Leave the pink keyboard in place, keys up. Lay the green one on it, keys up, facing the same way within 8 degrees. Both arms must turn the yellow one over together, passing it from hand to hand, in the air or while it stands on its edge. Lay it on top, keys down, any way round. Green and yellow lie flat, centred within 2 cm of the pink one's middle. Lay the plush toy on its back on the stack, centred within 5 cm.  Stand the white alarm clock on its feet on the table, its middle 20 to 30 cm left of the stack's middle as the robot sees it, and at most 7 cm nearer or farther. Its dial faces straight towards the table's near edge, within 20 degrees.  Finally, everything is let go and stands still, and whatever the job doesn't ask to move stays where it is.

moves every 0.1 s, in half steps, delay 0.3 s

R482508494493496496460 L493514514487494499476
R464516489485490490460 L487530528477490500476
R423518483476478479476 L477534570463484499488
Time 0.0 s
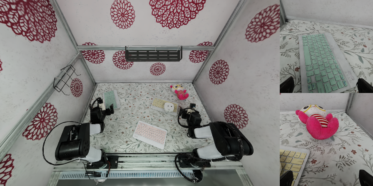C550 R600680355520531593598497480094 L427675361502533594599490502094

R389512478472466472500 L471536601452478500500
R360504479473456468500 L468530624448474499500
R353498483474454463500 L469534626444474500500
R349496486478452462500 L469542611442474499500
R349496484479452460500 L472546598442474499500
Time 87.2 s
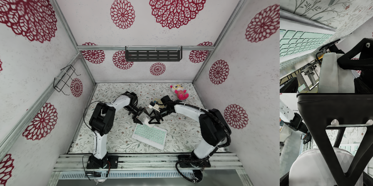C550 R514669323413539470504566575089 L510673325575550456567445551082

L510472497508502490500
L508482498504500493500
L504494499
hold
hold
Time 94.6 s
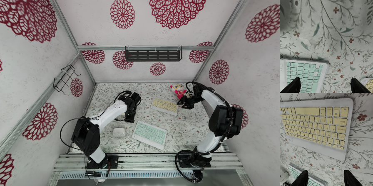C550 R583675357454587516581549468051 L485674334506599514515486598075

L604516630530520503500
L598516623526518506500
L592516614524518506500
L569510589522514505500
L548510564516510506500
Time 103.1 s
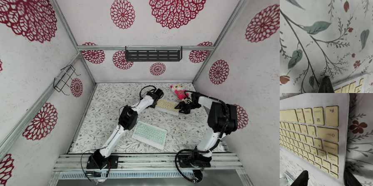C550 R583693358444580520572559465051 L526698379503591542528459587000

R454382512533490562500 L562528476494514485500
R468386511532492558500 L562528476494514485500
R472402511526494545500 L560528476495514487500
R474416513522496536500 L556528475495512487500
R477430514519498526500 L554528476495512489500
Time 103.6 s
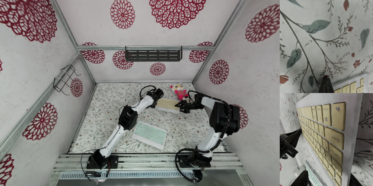C550 R578684359423558526552581474051 L527698379505591542528459587000

R481436515518498520500 L551528474496512491500
R485444512514500515500 L547528475496512491500
R488448509514500513500 L543528476496510493500
R487452507513498511500 L540528477494510493500
R487452505511498512500 L537528476495510495500
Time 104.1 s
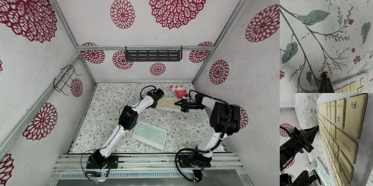C550 R576679360417548528543587478051 L529698379508591542528458586000

R488452503511498510500 L537528476495510495500
R488452503511498510500 L537528476495510495500
R491456504510498508500 L533528477495508495500
R493468504508498506500 L524528481493506498500
R497482503 L512528484494504500500
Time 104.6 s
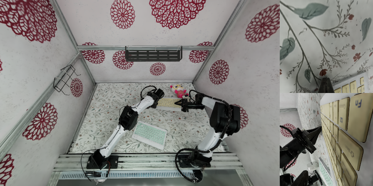C550 R576678360416546529541589479051 L531698378509590542528457586000

R499492504 L507526488494504502500
R501494504 L505526488494504502500
R501496504 L505528486494504502500
L505526486494504502500
L503528487494504502500
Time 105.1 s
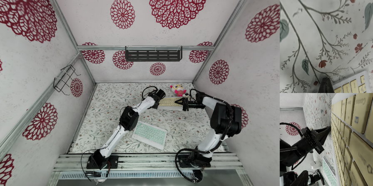C550 R575673361414542531538591482051 L534698378512590542529456585000

L502528485493502504500
L502528485493502504500
R502504499499500498460 L501522489495502503500
R504508499499500498460 L501516496
R503508495496500501468 L501502487
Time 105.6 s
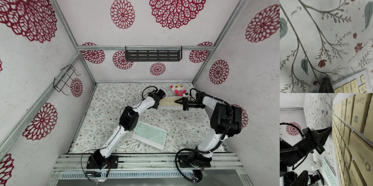C550 R575673361414542531538591483051 L534698378513590542529456585000

R501514487489502507487 L506486476494506500500
R500512485487502507489 L507456465495512503500
R504516482487502507489 L507428455495518505500
R503498481486502508489 L503402448508542514500
R503480481484502508490 L501374448520562520500
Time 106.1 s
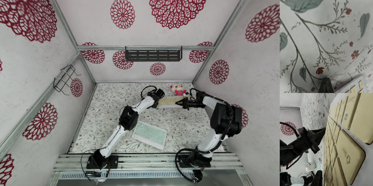C550 R576674362417546532544589488013 L532698379511590543528456585000

R494456485497496505490 L490356445534586528500
R489436490513488503490 L483344457545602530500
R470434489541472500490 L471342466554610531500
R451438486565456497490 L464342481558612532500
R433456474578446496490 L458344488562612533500
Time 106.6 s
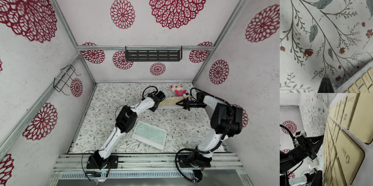C550 R576672359416546528543589483012 L528693365508593536560466572000

R425470468581440495490 L456346489562612533500
R427474467583438495490 L456350483562612533500
R430476469586438496490 L455354479562614533500
R431476473588438496490 L452358475561614534500
R431482473586438496490 L450362474561614536500
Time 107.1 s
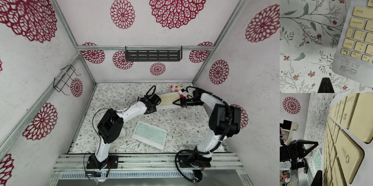C550 R565665357411542518545585528012 L519678350518589541597477506000

R431486473584438497490 L449364470561614536500
R433490474581438495490 L439372466559612536500
R436496476579440494490 L434378461557612537500
R438502475578440492490 L431384456556612539500
R440510474576440490490 L433388456553610538500
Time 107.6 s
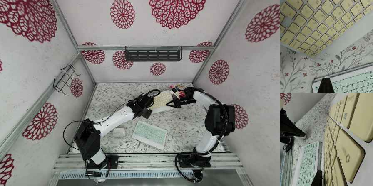C550 R549660352409541501525553581012 L511663337533584542575504434000

R440512476576440488490 L434392453551606536500
R443512480571444488490 L444396467546584527500
R445512481567446487490 L456394481543564516500
R461514485551460489490 L470408497536536505500
R473514491535472491490 L477420508530516496500
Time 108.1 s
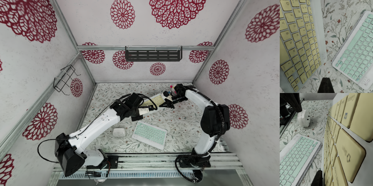C550 R533656347413547487488505599012 L500650326541585533512531406000

R493518498517486494490 L483432515525504493500
R503516505509494494490 L484434519524498490500
R508514508505498495490 L487432520524496490500
R508516508 L487432522524494488500
R508516506 L487432522524492488500
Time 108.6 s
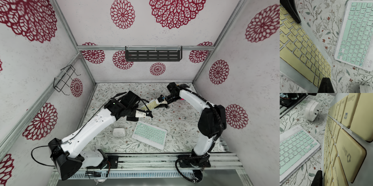C550 R525655343418554481465479592012 L497646322542586529487538408000

R508516506 L489438520522494488500
R507516504 L494456516516494492500
R505514503 L497482513510496497500
R502510501 L501500510
R502506499 L502504506
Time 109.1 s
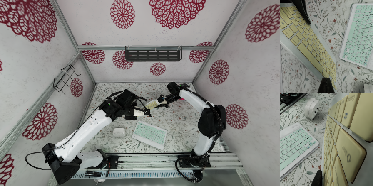C550 R525655344419555482464477590012 L496639324546581536490545411000

L501506504
L502506501
L502506501
L502506499
L502506499
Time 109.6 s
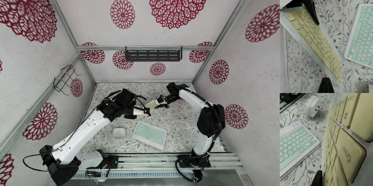C550 R525657344420556481464479591012 L495637325546579540492549413000

hold
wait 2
L504504501495498495540
L507506502490494492540
L510512506482488486540
L509516512477482481521
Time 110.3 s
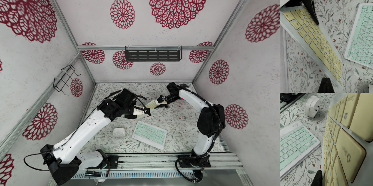C550 R525657344420556481464479591012 L496637325546580540492548413008

L510518516471478477513
L513522517469478475500
L514524515466476474500
L516524514466476474500
L516522512469478475500
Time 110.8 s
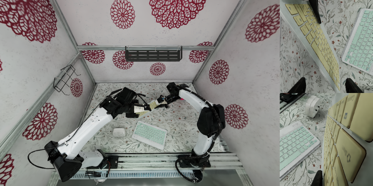C550 R525657344420556481464479591012 L496640328547580536502539408060

L513524511472480478500
L516530512474482480500
L518536514477484481500
L522542513479486485500
L524544512480488487500
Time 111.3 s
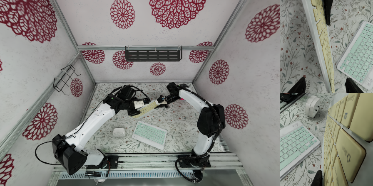C550 R525657344420556481464479591012 L498644333553579530520523405060

L520538505485492490500
L515532500488494493500
L509520496490498494500
L507512494493498496500
L504510493493500496500
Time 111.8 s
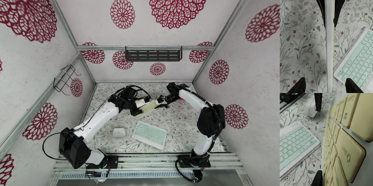C550 R525657344420556481464479591012 L501651336555579527528513405060

L504510491493500498500
L502510491493500498500
L502510491493500498500
L500510492493500498500
L500508494
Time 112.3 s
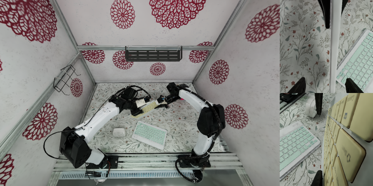C550 R525657343420556481464479591012 L502652337556578527529512405060

L501504496
hold
hold
L500502500501500502460
L500502500501500502460
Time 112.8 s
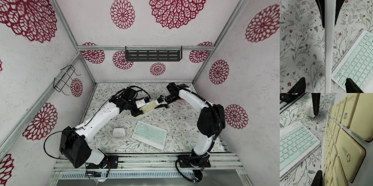C550 R525657343420556481464479591012 L502653336557578525529509405060

L498500501501500502460
L498500501501500502479
L499498502501500502494
L499498502501500502495
L499498502501500502495
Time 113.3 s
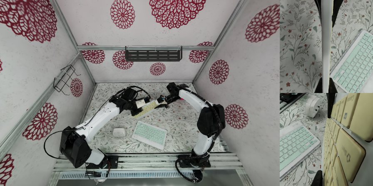C550 R525657344420556481464479591012 L502653336557578524529508405006

hold
hold
hold
hold
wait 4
R499500498500500500540
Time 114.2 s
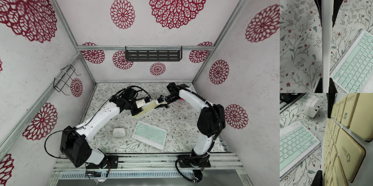C550 R525657344419556481464479591012 L503653336557579524529508405006

R499500498500500500540
R513494495498498499527
R527490491497496497500 L507488502504500493495
R551472499497498495500 L509484504506502492495
R573458510 L509484504506502492495
R593466546498522486500 L511488501518500499495
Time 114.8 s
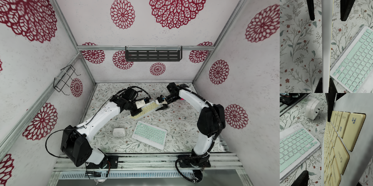C550 R525656343419554479463479591051 L501655335554581523530507405006

R601488571494544477500 L508494500531500506495
R600520581489566466500 L510504477549500520495
R597532586489582457500 L514508457564502531495
R597534584492592453500 L518512442574504537495
R598532590494598452500 L518510442580502539495
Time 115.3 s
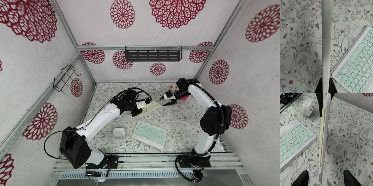C550 R540647350418556491475479594051 L502655335553580529529515405006

R604536599494604452500 L515510448584500538495
R611542601494606452500 L514508451588498537495
R615542600496608452500 L512506451588496535495
R619536597497610451500 L513502449589496532495
R627530597498616447500 L514504453580498529495
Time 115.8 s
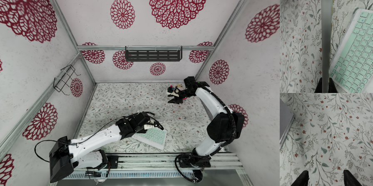C550 R555652360437575522520488597051 L510663314541575552506555417006

R634532599498622445500 L513516455569498527495
R630530600500620444500 L499508482548494518495
R621530592498616445500 L489496505534490510495
R611528578499606449500 L483484521523486502495
R603522570499598451500 L481484523521486501495
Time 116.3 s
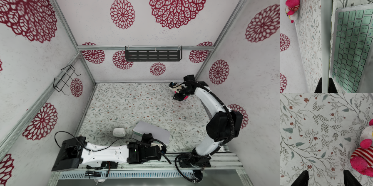C550 R574659373482590541569482570051 L517671296537557574480582446006

R581516557502574460500 L480490520517488502495
R561510552504554468500 L482492517515490502495
R543504528504534476500 L482494517516490504495
R532498519505522480500 L482494517514490505495
R525500510506516482500 L483494515514492505495
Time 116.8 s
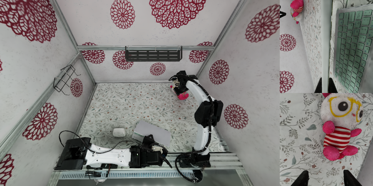C550 R588664388523591535589466530051 L518670296536552577480585452006

R520500513506512484500 L487496512509494504495
R517498518509510485500 L490498509507496504495
R517500518509510485500 L495500505
R515500519507508488500 L499500502
R513500517506506490500
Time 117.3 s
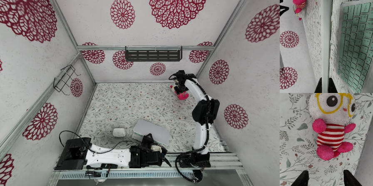C550 R591665388530590531590462522051 L516669297533548581481587455006

R510498514506504492500
R506494507505502497500
R503494503
hold
hold
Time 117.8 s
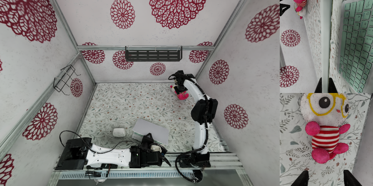C550 R593665390536587532588457518051 L515669298532547582480588457006

R499500496
R499500496
R499500496
R499500496
R499500496
hold
R499498498
R499496498
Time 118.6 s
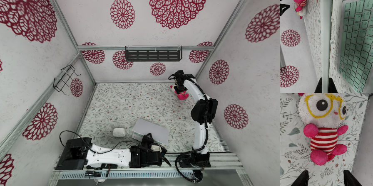C550 R593665391537587533588456517051 L515669298532547582480588457006

R498496499
R498494499
R499494498
R499494498
R500494500 L502510499499500496495
R500492500 L503518497498500494495
R500494500 L501540498
R500494500 L499556498
L499554498
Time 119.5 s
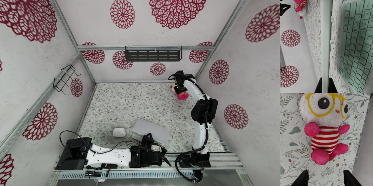C550 R593666391536587533588457518051 L515670298532547582481588457006

L503542497499500496495
L506524498498500494495
L505516497
L501514498
L499510496
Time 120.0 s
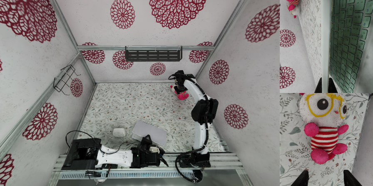C550 R593665391536587533588456517051 L514680298531548582480588457006

L497508497
L497508497
L497508497
L497508497
L497508497
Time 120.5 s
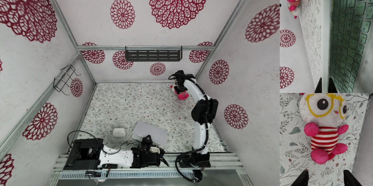C550 R593665391536587533588456517051 L515680298532547582481588457006

L497508497
L498506499
L498506499
L498504499
L498504499
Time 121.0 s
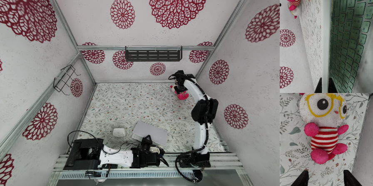C550 R593665391536587533588456517051 L515681298532547582482588456006

L498504499
L498504499
L498504501
L496504501
L498504499
L498504499
L498504499
L498504501
L498504499
L498504499
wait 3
L498506499499500504540
L496508499499500504540
L498510499491502506531
L502504499486500502506
L510504499476500502500
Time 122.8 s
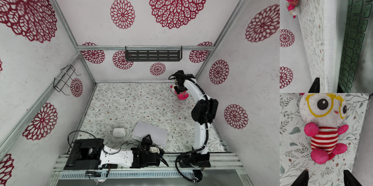C550 R593665391536587533588456517051 L514682298531549582480587456032

L517504502469498500500
L523498502471494493500
L522500498475494490500
L515500486483492490500
L510494477491492488500
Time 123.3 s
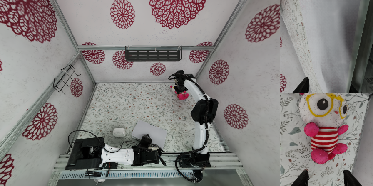C550 R593665391536587533588456517051 L511688297526562574469578446050

L504492468493492489500
L496490460496494493500
L493476456497496495500
L491462457497498495500
L502448468497498488500
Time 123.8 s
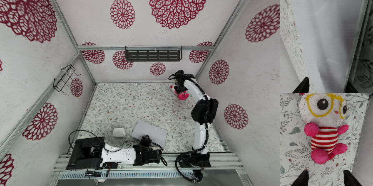C550 R593665391536587533588456517051 L510689295523567571471574439050

L521432478496496478500
L526442489498494476500
L525458493499496480500
L520468497500496484500
L522470496500496484500
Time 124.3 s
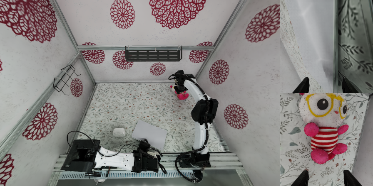C550 R593665391536587533588456517051 L507687288522569569467572439050

L522470496499496482500
L524470498499496482500
L522472498500498484500
L518478499501498487500
L510488499500498492500
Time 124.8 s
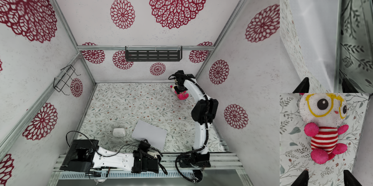C550 R593665391536587533588456517051 L507685287522569569469572438050

L504496501
hold
hold
hold
hold
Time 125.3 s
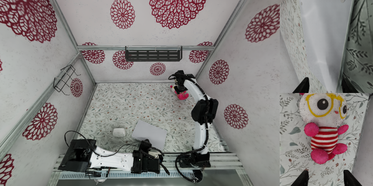C550 R593665391536587533588456517051 L510682287525568569474573437050

hold
R502504506500500500540
R503508510500498500540
R506518515500498500524
R509534520
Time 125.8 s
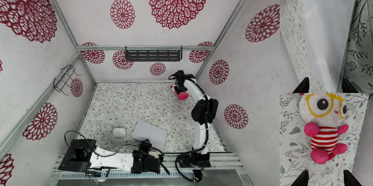C550 R593665391536587533588456517060 L510682287526568569475574437050

R512546524
R511552526
R515552527
R519554526
R525556524
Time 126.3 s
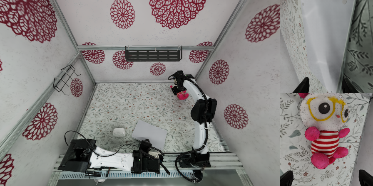C550 R593667393536587534588456519093 L510682287526568569475574437050

R525558523
R526558520
R525560518
R525566516
R524570514
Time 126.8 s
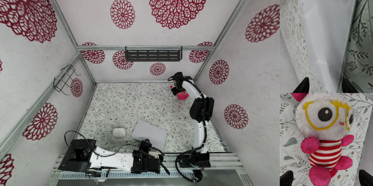C550 R595674398536586535588456518093 L510682287526568569475574437050

R524570512
R524568512
R520558507
R519550503
R514540498
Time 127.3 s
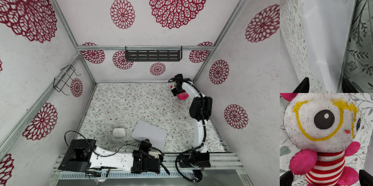C550 R598681401536586535588456518093 L510682287526568569475574437050

R512534499
R510532497
R511532493494502502500
R511532493492502502500
R511532493492502502500
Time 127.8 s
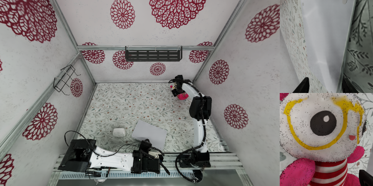C550 R600684402536586536588455518093 L510682287526568569475574437050

R509528494494502502500
R507516494
R501504498
hold
R499494502
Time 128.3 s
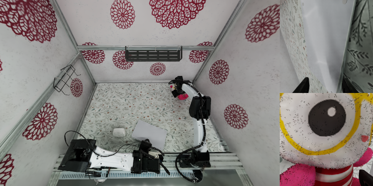C550 R601688402536587533588456519093 L510682287526568569475574437050

R499494502
R498494501
R498494501
R498494501
R498494501
R498494501
R500494500
R498496501
R498496501
R500496500
R500496500
R500496500
R500496500
R498496501
R500496500500500500460 L477494500501500504500
R500496500500500500460 L452488500502500506500
R500496500500500500467 L404474498503498510500
